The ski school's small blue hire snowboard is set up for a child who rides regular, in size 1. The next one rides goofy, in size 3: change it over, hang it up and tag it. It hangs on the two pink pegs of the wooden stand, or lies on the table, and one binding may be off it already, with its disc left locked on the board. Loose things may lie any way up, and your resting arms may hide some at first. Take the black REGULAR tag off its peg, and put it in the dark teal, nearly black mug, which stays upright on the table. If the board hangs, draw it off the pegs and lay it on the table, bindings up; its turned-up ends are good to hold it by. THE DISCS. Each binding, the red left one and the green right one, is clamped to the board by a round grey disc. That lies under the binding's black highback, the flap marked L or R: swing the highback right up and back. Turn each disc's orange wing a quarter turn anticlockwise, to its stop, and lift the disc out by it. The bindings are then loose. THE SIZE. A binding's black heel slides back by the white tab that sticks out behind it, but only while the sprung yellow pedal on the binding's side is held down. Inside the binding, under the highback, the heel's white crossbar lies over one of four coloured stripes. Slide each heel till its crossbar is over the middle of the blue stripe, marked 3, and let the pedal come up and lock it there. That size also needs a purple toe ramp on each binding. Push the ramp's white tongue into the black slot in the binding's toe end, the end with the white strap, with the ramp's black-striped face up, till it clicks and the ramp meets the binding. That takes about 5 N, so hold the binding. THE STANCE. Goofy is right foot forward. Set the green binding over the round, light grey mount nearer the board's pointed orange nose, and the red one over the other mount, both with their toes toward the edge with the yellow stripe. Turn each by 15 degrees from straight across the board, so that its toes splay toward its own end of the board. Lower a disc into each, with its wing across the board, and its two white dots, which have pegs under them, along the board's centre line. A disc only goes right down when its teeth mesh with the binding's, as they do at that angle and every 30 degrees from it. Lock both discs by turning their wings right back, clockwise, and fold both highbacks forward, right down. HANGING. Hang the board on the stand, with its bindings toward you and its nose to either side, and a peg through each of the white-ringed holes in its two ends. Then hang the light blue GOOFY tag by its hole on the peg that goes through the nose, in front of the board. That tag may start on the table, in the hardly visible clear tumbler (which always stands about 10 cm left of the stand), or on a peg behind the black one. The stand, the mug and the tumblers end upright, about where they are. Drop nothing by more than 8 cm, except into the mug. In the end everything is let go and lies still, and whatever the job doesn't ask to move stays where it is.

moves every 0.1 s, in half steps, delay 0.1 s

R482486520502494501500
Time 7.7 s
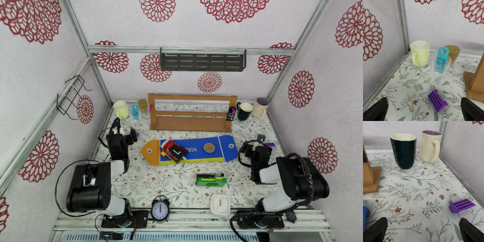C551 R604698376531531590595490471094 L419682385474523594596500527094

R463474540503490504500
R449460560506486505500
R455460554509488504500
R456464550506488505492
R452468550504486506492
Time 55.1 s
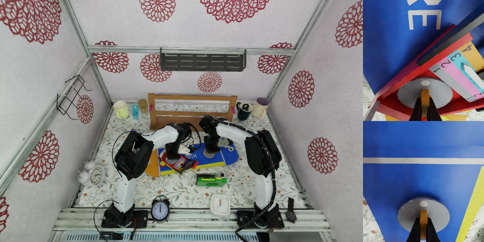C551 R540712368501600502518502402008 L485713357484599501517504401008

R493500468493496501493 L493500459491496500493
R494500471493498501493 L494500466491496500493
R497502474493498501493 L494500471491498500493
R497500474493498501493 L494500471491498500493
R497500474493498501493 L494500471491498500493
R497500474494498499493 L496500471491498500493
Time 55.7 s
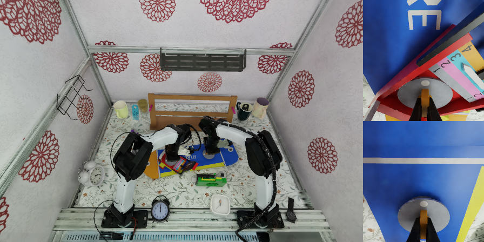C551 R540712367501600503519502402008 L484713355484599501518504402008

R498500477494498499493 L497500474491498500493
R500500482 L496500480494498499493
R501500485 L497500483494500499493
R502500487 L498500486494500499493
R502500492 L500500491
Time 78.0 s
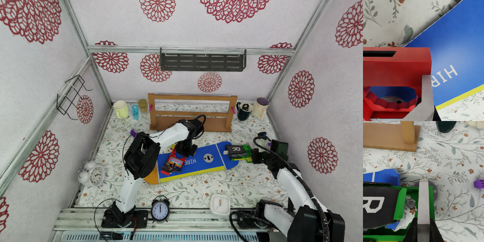C551 R595693362490568573599503511014 L507707357502600497590497456006

R501404554550492497490 L520486500506560501495
R500416542541494497490 L521486501508560502495
R501426536534496498490 L523486502507560503495
R503432530532498498490 L525486503507562503495
R504438529529498498490 L523486502507560503495
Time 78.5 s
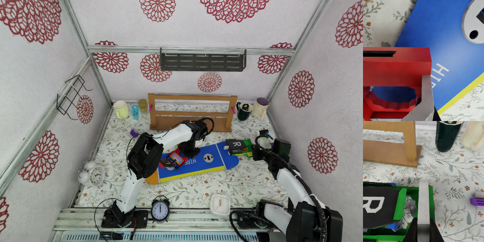C551 R595688366487558580599502515014 L510707357500600498569498428006

R506444525526500497490 L521486501505560503495
R505456518519500498490 L521486501505560503495
R505470513512502499490 L523486502505560503495
R505480509507502499490 L523486502507562503495
R504488506 L524486500507562503495
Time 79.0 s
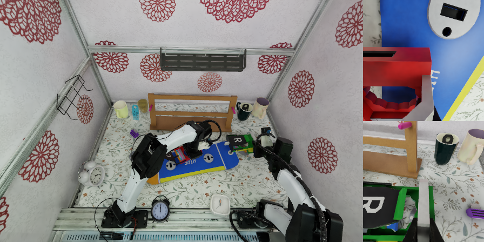C551 R595682369486550586599499516014 L513708357498600500540501408006

R505490504 L525484503507562503495
R503494504 L525484503505560503495
R504496502 L524484505505560503495
L523486502505560503495
L523486502505560503495
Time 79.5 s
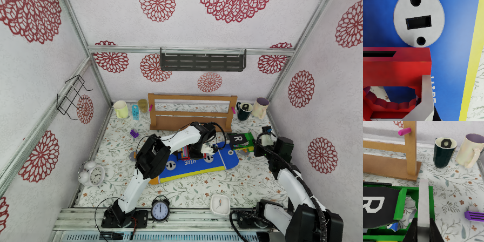C551 R595681370487548587599499516014 L517709357496600502506502400006

L526486501505560503495
L528484502505560503495
L528484502505560503495
L528484502505560503495
L525484503505562503495
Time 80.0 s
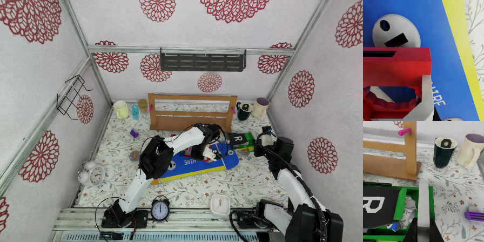C551 R595681370487548587599499516014 L520709357495600504471503404006

L526486501505562503495
L528486502505560503495
L528484502505560504495
L530484503505560504495
L528484502505560504495
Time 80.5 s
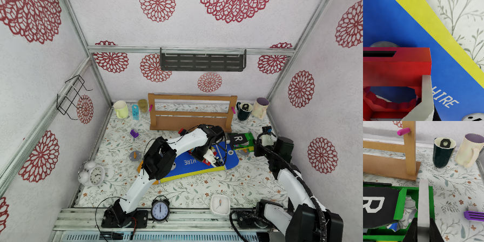C551 R595681370487548587599499515014 L524710357494600507439502421006

L526484501505560504495
L527484499505560504495
L529484500505560504495
L522484500504544502495
L515484501502528501495
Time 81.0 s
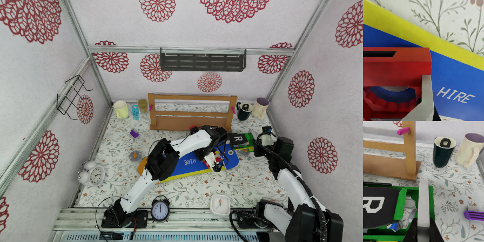C551 R595681370487549586599499515014 L528710357493599510416500446006

L511482501503516499495
L510482502504508497495
L511482501502506496495
L511482501
L511484501
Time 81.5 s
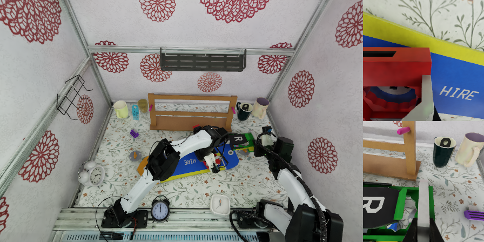C551 R595681369487549586599499515014 L528710357493599511411498453006

L509490500
L504496497
L502496496
L501496498
hold
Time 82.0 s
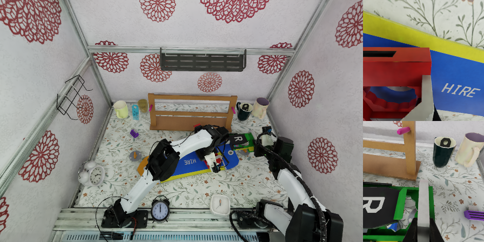C551 R595681369487549586599499515014 L529709357494599512411500455006

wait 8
L498510504
L497522505503500499495
L497526505
L497524505
L503510508
L505504509504500495495
L504500506
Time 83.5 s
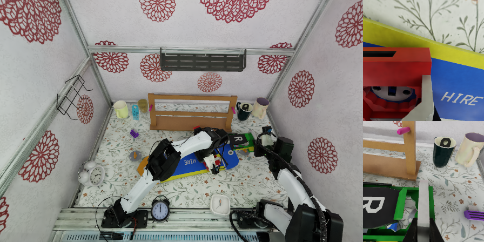C551 R595681369487549586599499515014 L528713357493599511411499455006

L502500505
L502498505
L502496505
L502498505
L501500503
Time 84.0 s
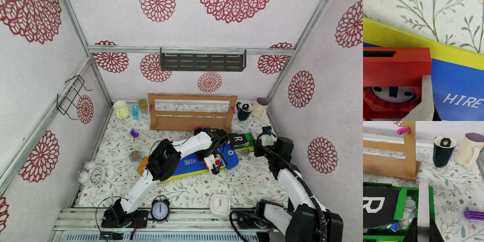C551 R595681369487549586599499515014 L529713357494599511411500455006

L501502503
L501506503
L501508503
L501512503
L501512503
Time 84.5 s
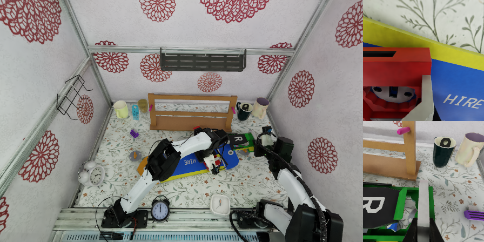C551 R595681369487549586599499515014 L529714357494599512411500455006

L501512503
L501510503
L501510503
L502510501500500500520
L502510501500500500520
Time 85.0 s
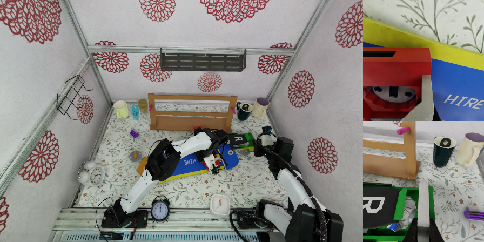C551 R595681369487549586599499515014 L529714357495599513411501455008

L500508500499500502515
L495508496
L494506495
L494506495
L494490493
L494474493
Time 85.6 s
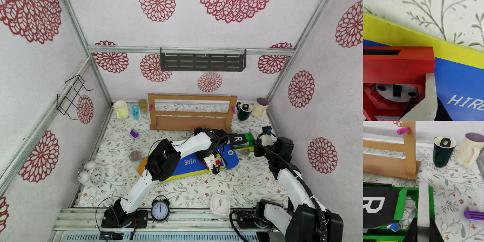C551 R595681369487549586599499515014 L529714358496599514411503455024

L496444494
L496424494
L494438493
L475460482496484500500
L458482471493470497500
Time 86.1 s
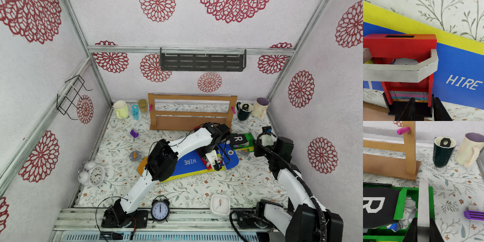C551 R595681369487549586599499515014 L530704359497599515411504455024

L450480465491456491500
L462462473496448480500
L470454484500444471500
L471458486500440471500
L472466484500440471500
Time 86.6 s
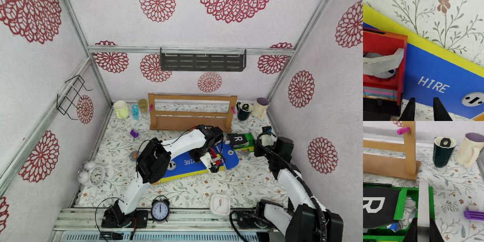C551 R595681369487549586599499515014 L520703351495599509424501436024

L476470484498440472500
L475472484498440472500
L474470485498440472500
L472470484498440472500
L475468484498440472500
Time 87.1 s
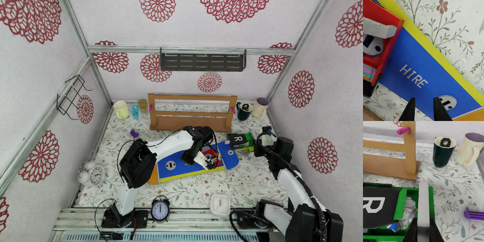C551 R595681369487549586599499515014 L511699347502600507449507414024

R470492497500492500490 L480472486499446473505
R441484494500484500490 L485474490500452476505
R417478489502478501490 L486478491500456478500
R434478491502482501490 L495482497500466482500
R436484490499484502490 L493482497500466482500
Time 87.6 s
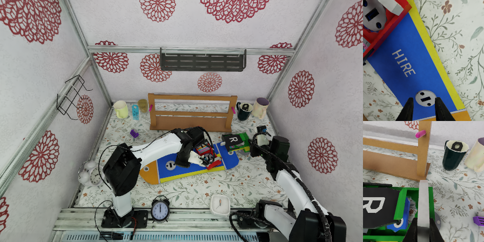C551 R587679369480548585597498524014 L505696342509599508476510404029

R432490490496484503490 L491480496500466482500
R413492487496478503490 L482480491498462481500
R436492490498484504490 L491478496500470482500
R440494491499486502490 L491478496500468482500
R434496491501486503490 L489482495500468482500
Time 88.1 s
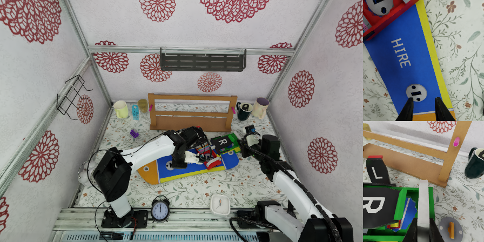C551 R573677367467549581592498538014 L501695340513599509493510401029

R412498489501480503490 L482482491498464481500
R436498494501486503490 L488482497500470482500
R441500499501488503490 L493480497500470482500
R435500502503486504490 L491482496500468482500
R414498499505480504490 L484482492500464482500
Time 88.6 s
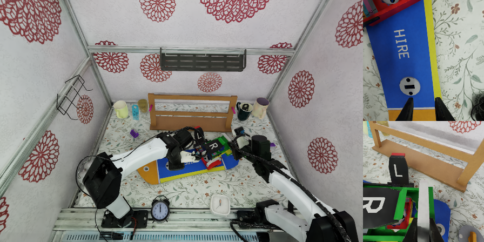C551 R559679364457550575587499550014 L497693338517598510510509401029

R433494501506486505490 L488482497501470485500
R435492502506486505490 L490482498500468482500
R429494504508486506490 L489484495500466482500
R411500500506480505490 L482486491498464481500
R433498501506486505490 L489482495501470485500
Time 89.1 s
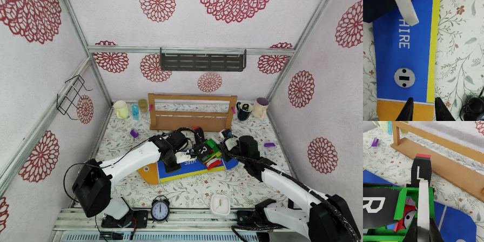C551 R544682362447551568578499562014 L492692335520597512527507404029

R434496504508486506490 L490482498501470485500
R429496506508486506490 L486484496499468484500
R411502502507480508490 L479486492497464483500
R431498501506484507490 L486486496499470484500
R433500501507484508490 L489484495501470485500
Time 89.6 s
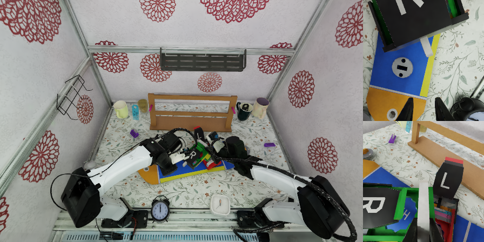C551 R530687361438552560569499572014 L488690333523596515543504410029

R425502500507482508490 L486486493499468484500
R407512496506476510490 L480486491499464484500
R426508493506482507490 L486486496500470487500
R428508493505482509490 L486486496498470486500
R424510493506480510490 L481490493497468488500
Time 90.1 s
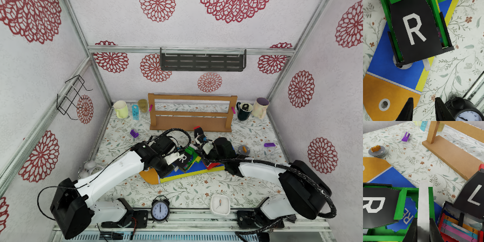C551 R518692360432552552561499579014 L484687331526595519557501418029

R410520493506476510490 L474490490496464485500
R432518490506480507490 L481488493497470488500
R436516490506480507490 L485488495497472488500
R440510491507482508490 L487492494496474489500
R435512493507482508490 L484494492499474488500
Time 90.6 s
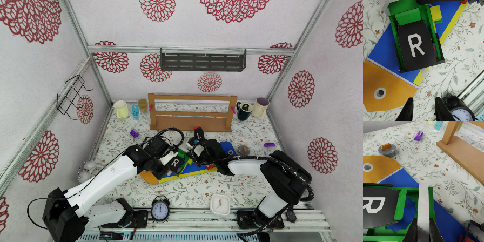C551 R506698359426551545552500585014 L480686329528594522570496428029

R442516488506482507490 L486492493499474488500
R453514487504484506490 L486492496500478491500
R460510490505486504490 L491494500499480493500
R471502491505490504490 L489496499499480493500
R478498490505492504490 L486496498500478491500
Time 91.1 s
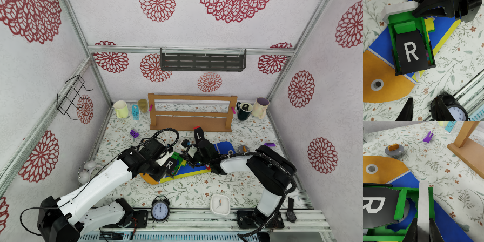C551 R498701359423549540546500589014 L478685327529593524577493436029

R485498490503494504490 L482492496500476491500
R487500490503494504490 L482490496500476491500
R489500490501494503490 L484492497498476490500
R489502490501494503490 L485496499499478493500
R491502491 L490498502499482493500
